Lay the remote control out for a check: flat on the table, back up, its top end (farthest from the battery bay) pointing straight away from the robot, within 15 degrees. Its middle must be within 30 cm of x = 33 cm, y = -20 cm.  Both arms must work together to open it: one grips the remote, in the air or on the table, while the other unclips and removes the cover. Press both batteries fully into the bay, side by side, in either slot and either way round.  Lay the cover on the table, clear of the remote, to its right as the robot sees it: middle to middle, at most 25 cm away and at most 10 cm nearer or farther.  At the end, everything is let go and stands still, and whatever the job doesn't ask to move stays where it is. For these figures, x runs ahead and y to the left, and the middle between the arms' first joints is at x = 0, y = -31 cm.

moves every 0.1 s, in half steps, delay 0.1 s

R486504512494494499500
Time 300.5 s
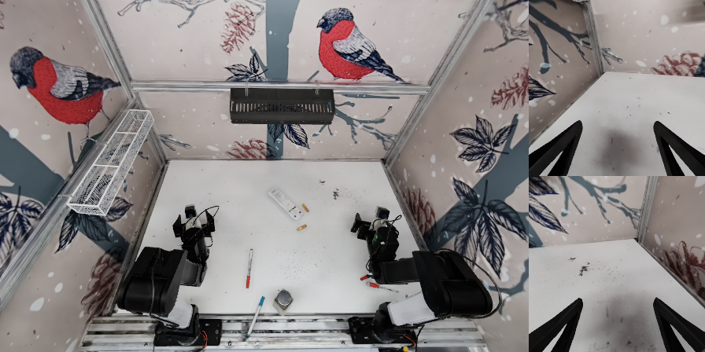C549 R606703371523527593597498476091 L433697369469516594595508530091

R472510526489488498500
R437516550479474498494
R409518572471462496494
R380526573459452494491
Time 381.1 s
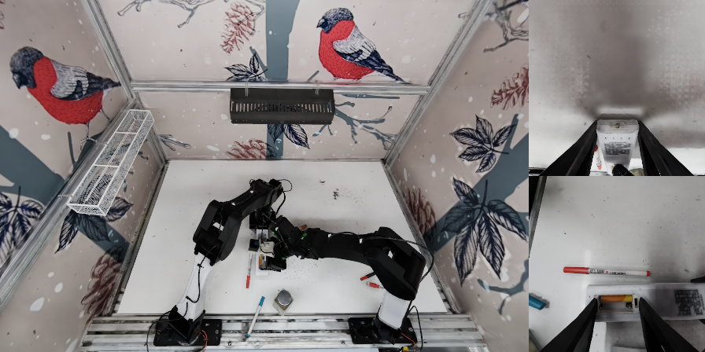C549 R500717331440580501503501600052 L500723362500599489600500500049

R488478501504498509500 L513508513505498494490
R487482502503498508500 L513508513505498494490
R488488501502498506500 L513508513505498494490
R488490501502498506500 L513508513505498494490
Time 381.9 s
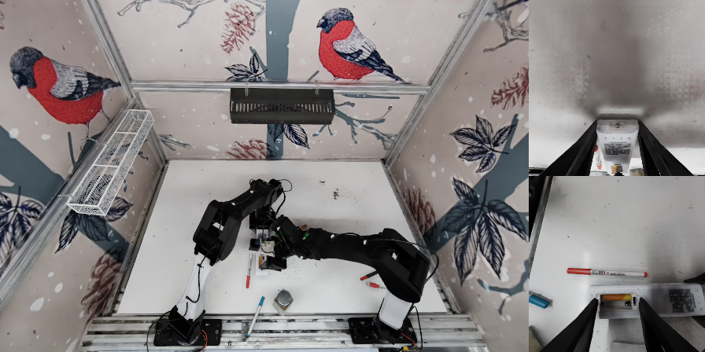C549 R499715332438578502502499600052 L500723362500599489600500500049

R497496499 L513506513505498494490
L513508513505498494490
L513508513505498494490
L513508513505498494490
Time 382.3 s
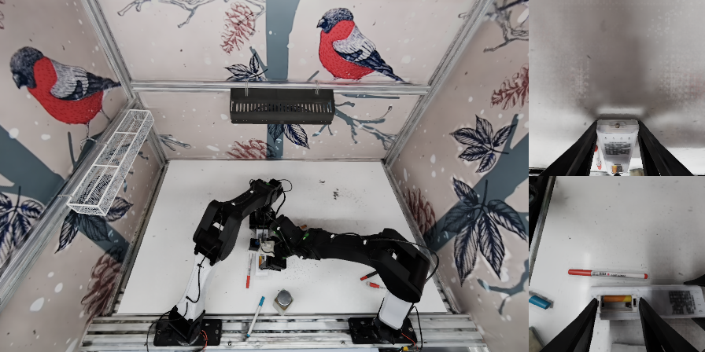C549 R499715331437578502502499600052 L500723362500599489600500500049

L513506513505498494490
R500498500500500500467 L513508513505498494490
R500498500500500500467 L513506513505498494490
R500498500500500500482 L513508513505498494490
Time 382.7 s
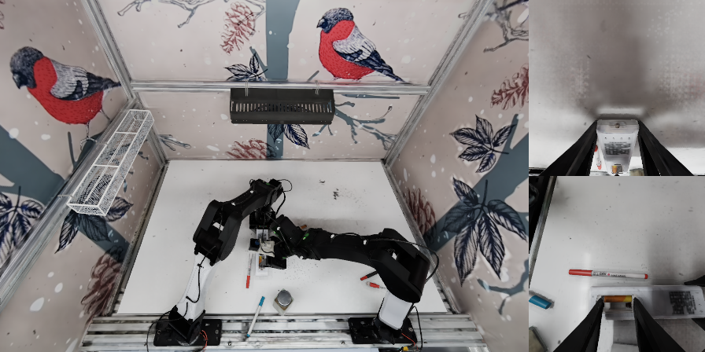C549 R499715331437578501502499600028 L500723362500599489600500500049

R500498500 L513508513505498494490
R499498503 L513508513505498494490
R500500500 L513508513505498494490
R502506499 L513508513505498494490
R502510496 L513508513505498494490
R502516496 L513508513505498494490
R502524496 L513508513505498494490
R504524495 L513508513505498494490
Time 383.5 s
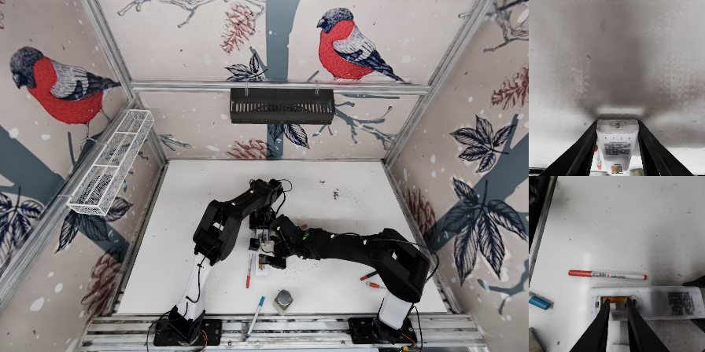C549 R498714332436577502501499600019 L500723362500599489600500500049

R505528494 L513508513505498494490
R507532493 L513508513505498494490
R507536493 L513508513505498494490
R509538492497500495500 L513508513505498494490
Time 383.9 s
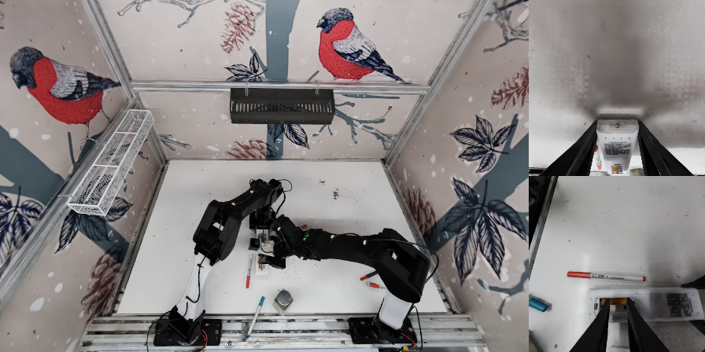C549 R498714332435576503501498600019 L500723362500599489600500500049

R507538493497500495500 L513508513505498494490
R509540492495500493500 L513508513505498494490
R509540492495500493500 L513508513505498494490
R509540492495500493500 L513508513505498494490
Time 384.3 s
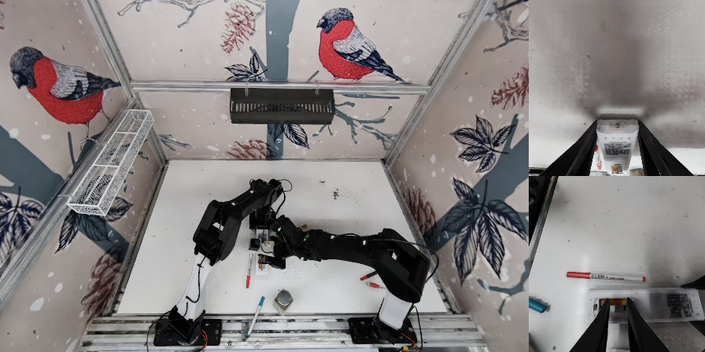C549 R498715332435576503502497600019 L500723362500599489600500500049

R510540490494500492500 L513508513505498494490
R510540490494500492500 L513508513505498494490
R510540490494500492500 L513508513505498494490
R509536492495500493500 L513508513505498494490
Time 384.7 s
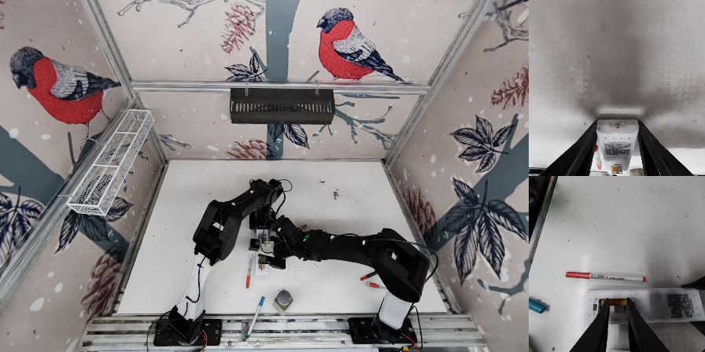C549 R498716332435576503501497600019 L500723362500599489600500500049

R507526493497500495500 L513508513505498494490
R507520495 L513508513505498494490
R507518495 L513508513505498494490
R507518495497502495500 L513508513507498495490
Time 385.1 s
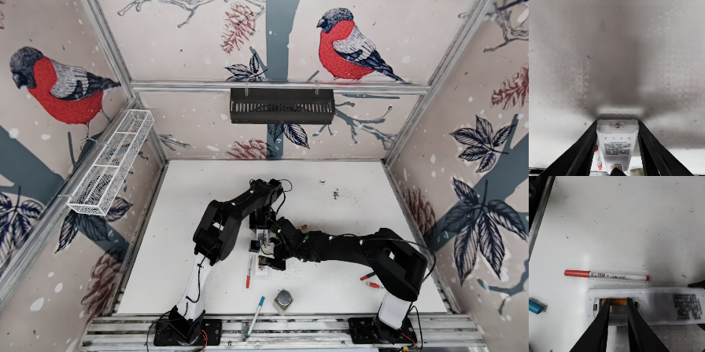C549 R498717331435576502501498600019 L500723362500599489600500499049

R507518495497502495500 L515508511507498495490
R507518495497502495500 L513506513505496494490
R508518494497502492500 L513508513505496494490
R509518496497502492500 L515508511507496495490
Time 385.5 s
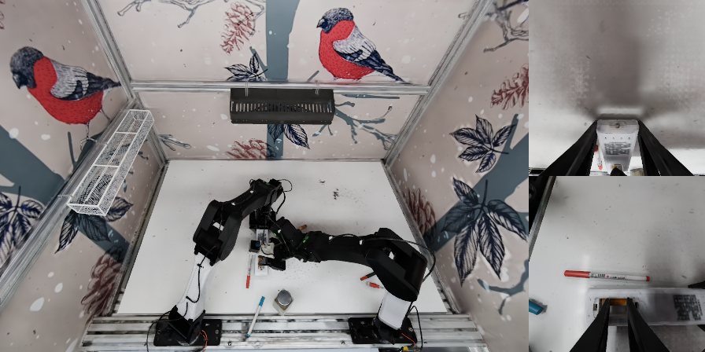C549 R498717331435576502501498600019 L500723362500599489600500499049

R509518496497502492500 L515508511507496495490
R509518496497502492500 L515508511505496494490
R509518496497502492500 L515508511505496494490
R503504498497502492500 L515508511507496495490
R500490500497502492500 L515506511507496495490
R500484500497502492500 L513508513507496495490
R500478500498502494500 L515508511505496494490
R503476498 L515508511505496494490
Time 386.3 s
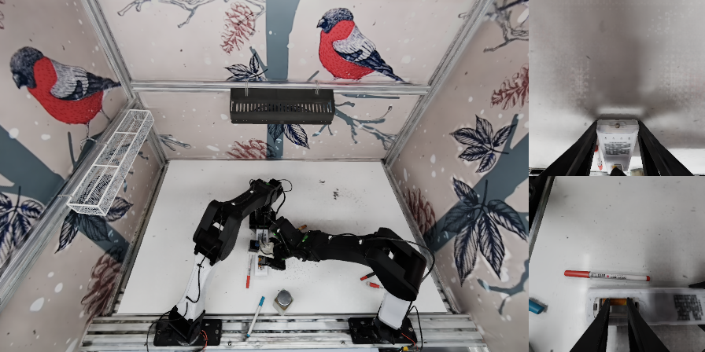C549 R498717331436577502501499600019 L500723362500599489600500499049

R504474499 L515506511507496495490
R503474501 L515506511507496495490
R503474501 L515508511507496495490
R501472502 L513508513505496494490
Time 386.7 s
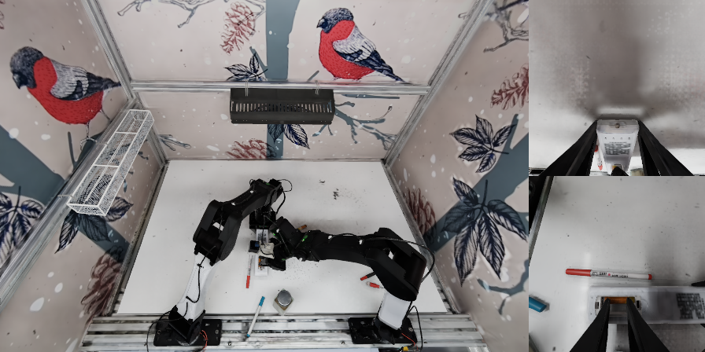C549 R498717331437578501501500600019 L500723362500599489600500499049

R499472503 L513506513505496494490
R499472503 L515506511507496495490
R498470504 L515508511507496495490
R496470508 L515508511505496494490
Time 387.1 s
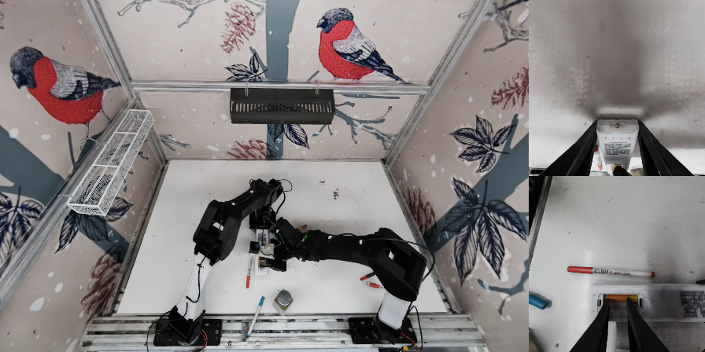C549 R499718330439579500501501600019 L500723362500599489600500499049

R492470513505502507500 L515508511505496494490
R490476514505502507500 L515508511505496494490
R493484512503502505500 L515508511507496495490
R497494509 L515508511507496495490
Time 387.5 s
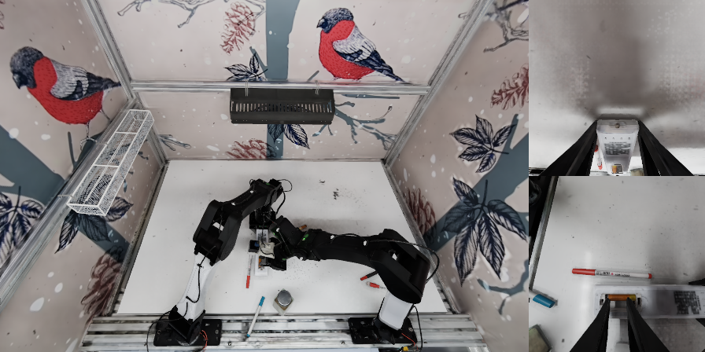C549 R499715330438578501501500600019 L500723362500599489600500499049

R499498506 L513508513505498494490
R499498506 L516508513505498494490
R498498504 L516508513507498495490
L516506513505498494490
L513506513505498494490
L515508511505498494490
L516506513505498494490
L516508513505498494490
L515508511505498494490
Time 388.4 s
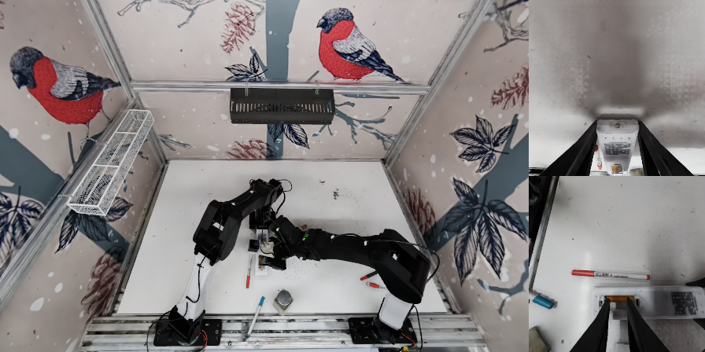C549 R498714330437578501501499600019 L500723362500599488600500500049

L515508511505498494490
L515508511505498494490
L516508513505498494490
L516508513505498494490
L516508513505498494490
L513508513505498494490
L515508511505498494490
R504508502 L516506513505498494490
R505516504 L516506513505498494490
R505516504 L515508511505498494490
R505524497 L516506513505498494490
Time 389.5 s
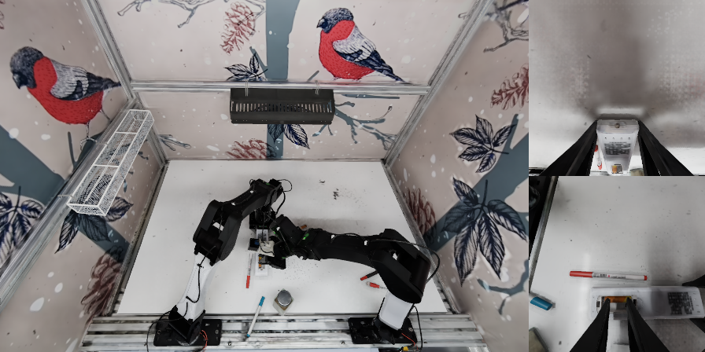C549 R498714332436577502502498600019 L500723362500599488600500500049

R506532491 L515508511505498494490
R508534490 L515508514507498495490
R511540488495498493500 L516508513505498494490
R513548487494498492500 L516508513505498494490
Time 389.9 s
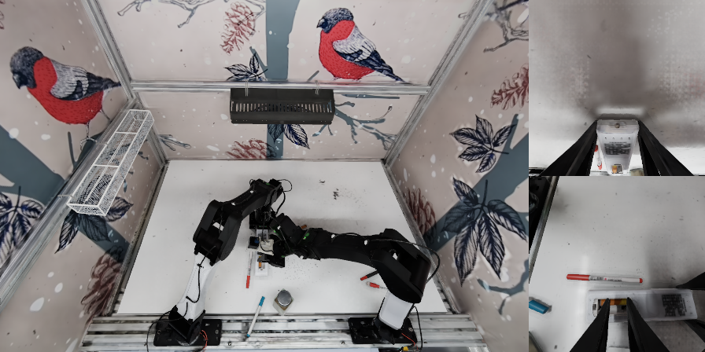C549 R497713333434575504502497600019 L500723362500599488600500500049

R513552484494498492500 L515506514505498494490
R515554483494498492500 L516506513507498495490
R515554483493498490500 L516506513505498494490
R513554484493498490500 L516508513505498494490
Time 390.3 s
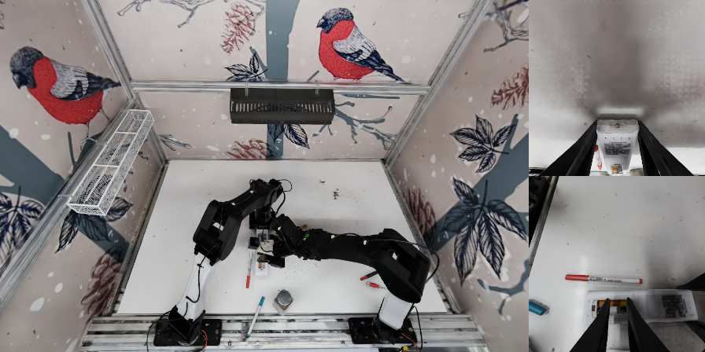C549 R497713333434575504502496600019 L500723362500599488600500500049

R514550485493498490500 L516508513505498494490
R513548484493498490500 L516506513505498494490
R515546483493498490500 L516508513507498495490
R515544483493498490500 L515506514507498495490
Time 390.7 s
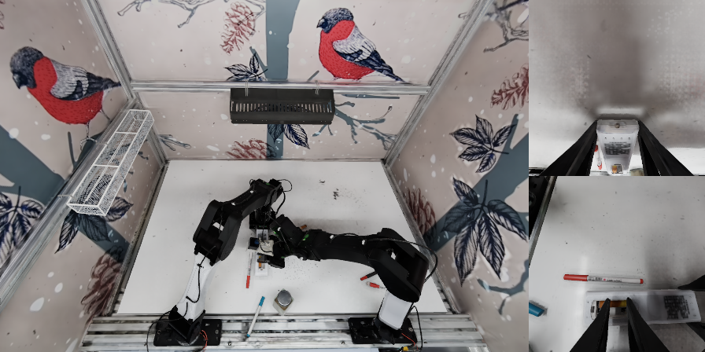C549 R497714333434575504502496600019 L500723362500599488600500500049

R515544483493498490500 L516506513505498494490
R516546484493498490500 L516506513505498494490
R514540485494498492500 L516508513505498494490
R509524492497498495500 L516506513505498494490
R509522492495498493500 L515508511505498494490
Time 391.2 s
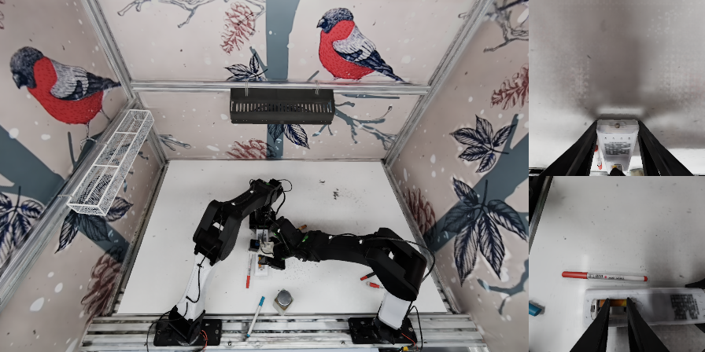C549 R498717332435576503502497600019 L500723362500599488600500500049

R510522493495498493500 L516508513507498495490
R510522490495498493500 L516506513505498494490
R509522492495498493500 L515508511505498494490
R510522493495500493500 L516506513505498494490
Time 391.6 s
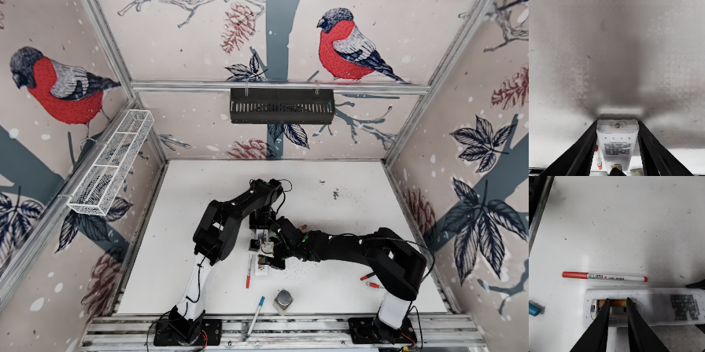C549 R497717332434575503502498600019 L500723362500599488600500499049

R510522493497500492500 L516508513505498494490
R510522493497500492500 L515508511505498494490
R510522493497500492500 L515508511507498495490
R510520493497500492500 L515508511505498494490
R510522493497500492500 L516508513505496494490
R505506497497500492500 L516508513505496494490
R500490500497500492500 L515508511507498495490
R500484500497500492500 L516506513507498495490
R500478500497500492500 L516508513505496494490
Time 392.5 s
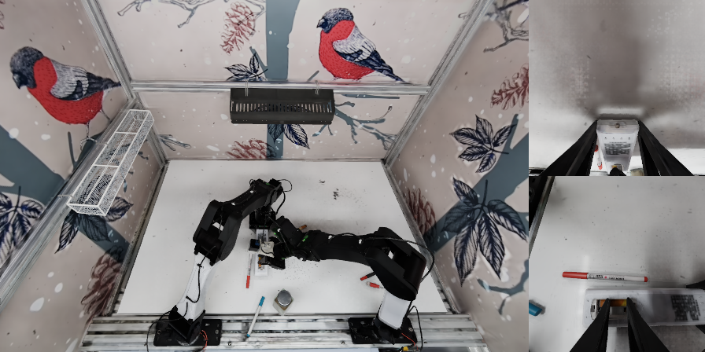C549 R497717332435576502502499600019 L500723362500599488600500499049

R505478497 L516506513505496494490
R505476497 L516506513505496494490
R499472498 L516506513507498495490
R494468502505500504500 L515508511507498495490
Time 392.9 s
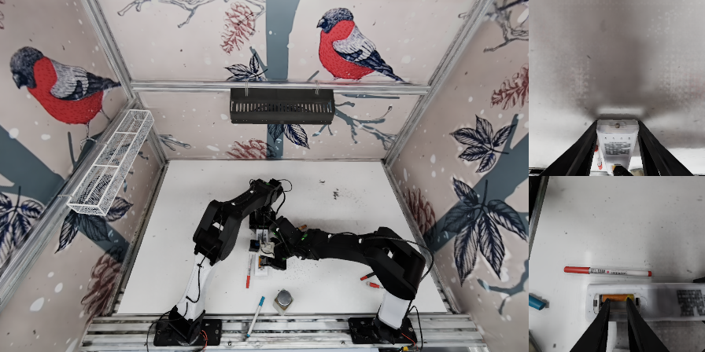C549 R499718331439579500502501600019 L500723362500599488600500499049

R492468503506500505500 L516508513505498494490
R492468503506500505500 L516508513505498494490
R492466503506500505500 L516506513507498495490
R492468503506500505500 L515508511507498495490
R493468505505500507500 L515508511505498494490
R492468503505500507500 L516506513505498494490
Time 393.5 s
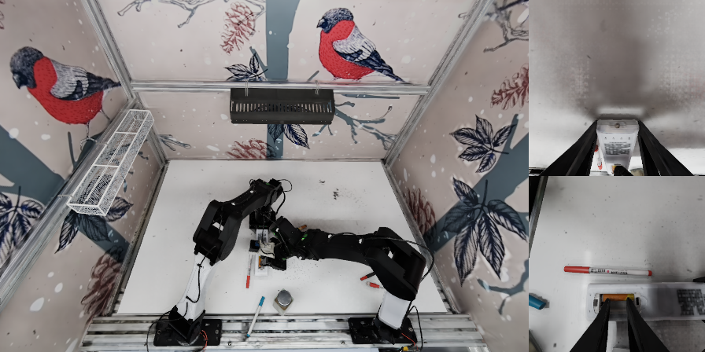C549 R499718331439579501502501600019 L500723362500599488600500499049

R493474505503498505500 L516508513505498494490
R495482503 L516506513507498495490
R495492503 L516508513507498495490
R494494502 L515508514505498494490
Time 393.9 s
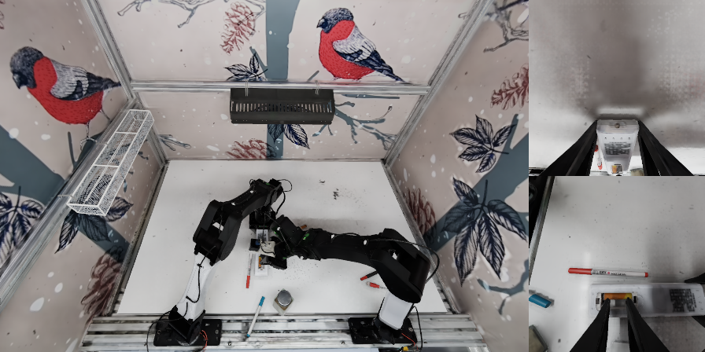C549 R499715331438578502502499600019 L500723362500599488600500499049

R494494502 L516508513505498494490
R497496502 L516506513507498495490
L516506513507498495490
L516508513505498494490
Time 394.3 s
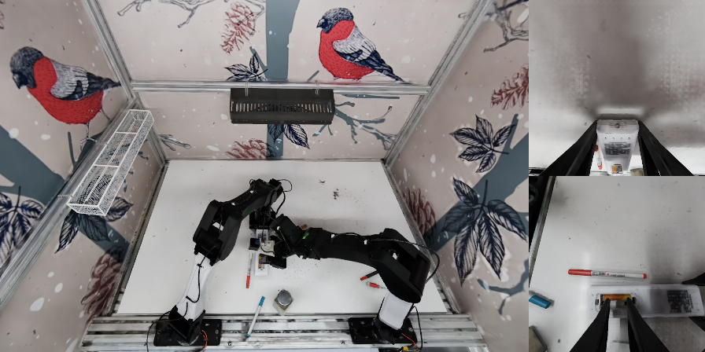C549 R499714332437578502502499600019 L500723362500599488600500499049

L516506513505498494490
L516506513505498494490
L515508511505498494490
L516508513507498495490
L515508511507498495490
L515506511505498494490
L516508513505498494490
R499508496 L516508513507498495490
R498516494 L516508513507498495490
R499522496 L516506513505498494490
R499528496 L516508513505498494490
R501528494 L516508513507498495490
R504536492 L516506513507498495490
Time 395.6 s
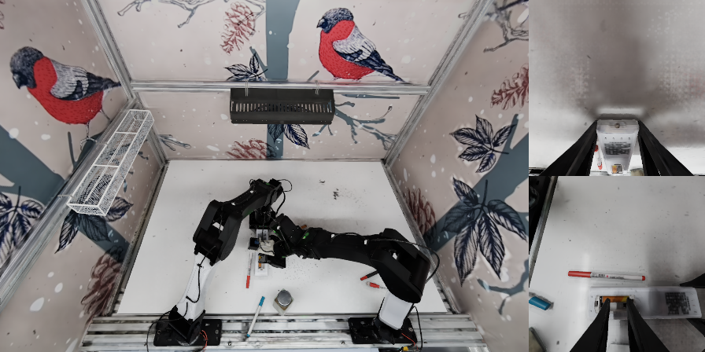C549 R498713332436577503501498600019 L500723362500599488600500499049

R508544490 L516508513505498494490
R508546490495502496500 L516506513505498494490
R508546490495502496500 L516508513507498495490
R508542490495500496500 L516508513507498495490
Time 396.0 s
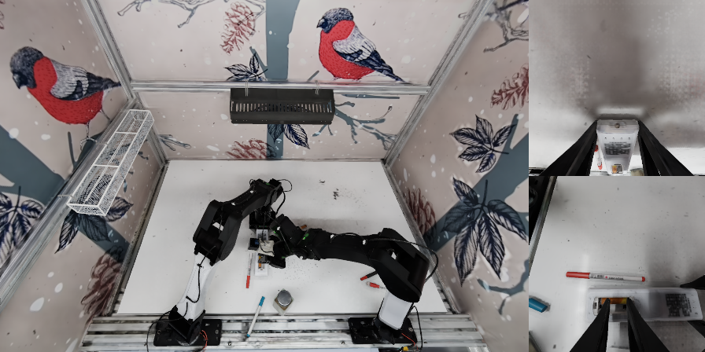C549 R498715332436576503501497600019 L500723362500599488600500499049

R508540490495500496500 L516506513505498494490
R508540490497500495500 L516508513505498494490
R508538490497502495500 L515508511505498494490
R509536489497502495500 L516506513505498494490
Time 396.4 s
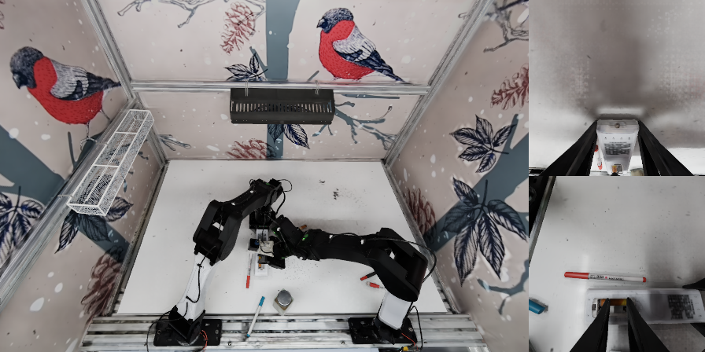C549 R497715332435576503501497600019 L500723362500599488600500499049

R509536489497502495500 L516506513507498495490
R509536489495502493500 L516506513507498495490
R509534492495502493500 L516508513505498494490
R507530493497502495500 L516506513505498494490
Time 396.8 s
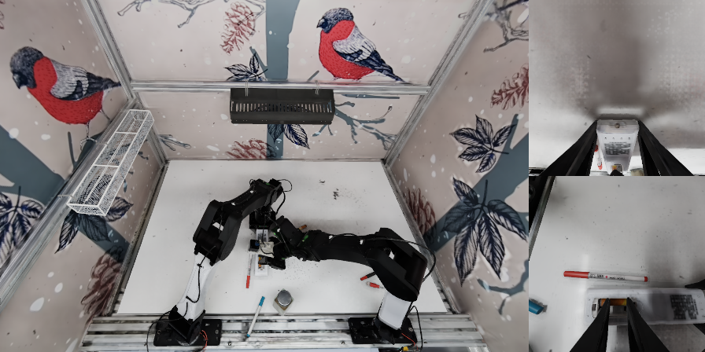C549 R498717332435576503501497600019 L500723362500599488600500499049

R507524493497502495500 L516508513505498494490
R508524494497500495500 L516508513507496495490
R508524494497500492500 L516508513507496495490
R510524493497500492500 L516508513507496495490
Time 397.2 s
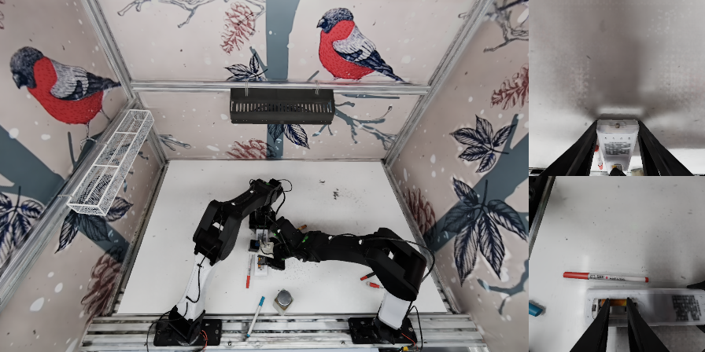C549 R497717332434575503502498600019 L500723362500599488600500499049

R510524493497500492500 L516508513505496494490
R510524493497500492500 L516508513505496494490
R510522493497500492500 L516506513507496495490
R510522493497500492500 L516508513507496495490
R510524493497500492500 L516506513505496494490
R510524493497500492500 L516508513505496494490
R508502494497500492500 L516508513505496494490
R509480496497500492500 L516508513507496495490
R527454515495512489500 L516506513507496495490
R548430535493524486500 L516508513505496494490
R580430571491544484511 L516508513505496494490
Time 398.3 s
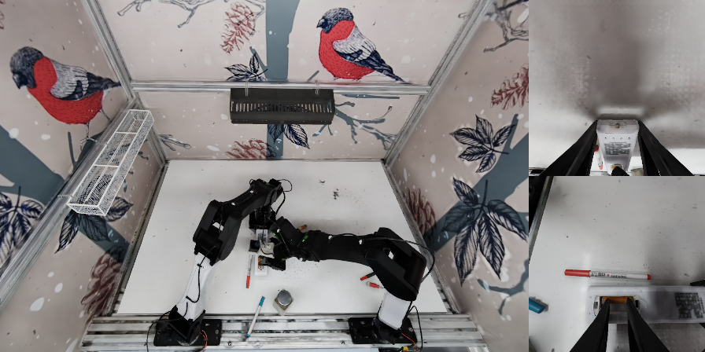C549 R499718331438578501503501600019 L500723362500599488600500499049

R603428604494560485511 L516510513507496493490
R625446618495576482516 L516510513507496493490
R632462615493582478510 L516512513505496494490
R627468607491586477515 L516514513505496494490
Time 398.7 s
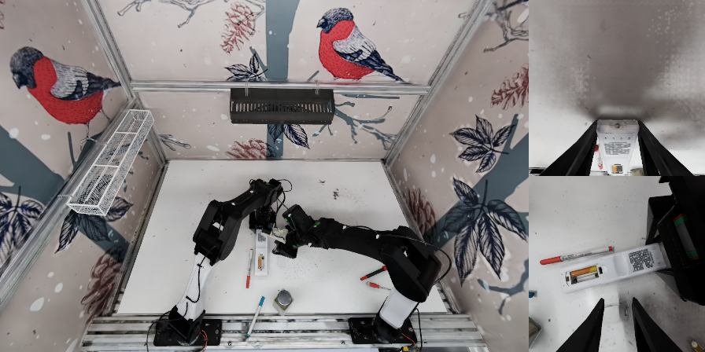C549 R515714344448585513531505595036 L500723362500599488600500499049

R621466606493590478510 L516514513507496493490
R607466603496592481515 L516514513507496493490
R598474597496594481510 L516514513507496493490
R582482577498580482509 L516514513505496494490
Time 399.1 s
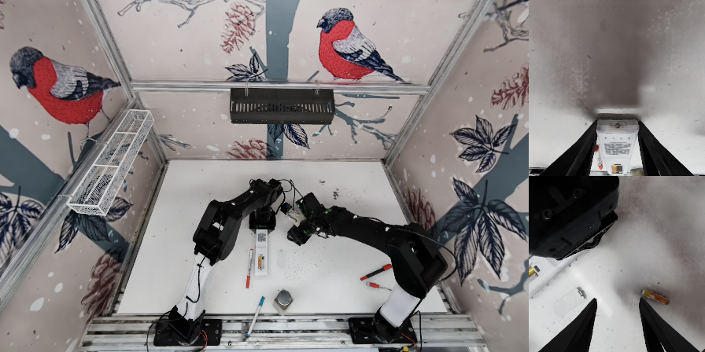C549 R532713359467591526569504573055 L500723362500599488600500499049

R568488560499566484500 L516514513505496494490
R549484537502544489500 L516514513507496493490
R533476526503526493500 L516514513507496493490
R519472521505516497500 L516514513505496494490
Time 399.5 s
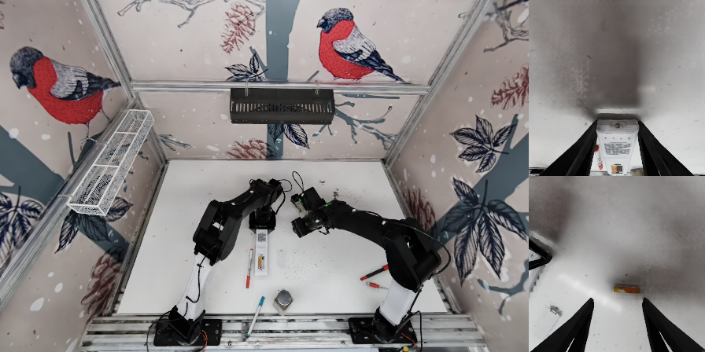C549 R540715365482593531586500550061 L500723362500599488600500499049

R515470521506510498500 L516514513505496494490
R512470521506508498500 L516514513505496494490
R511472519506506498500 L516514513507496493490
R510474518506504498500 L516514513508496494490
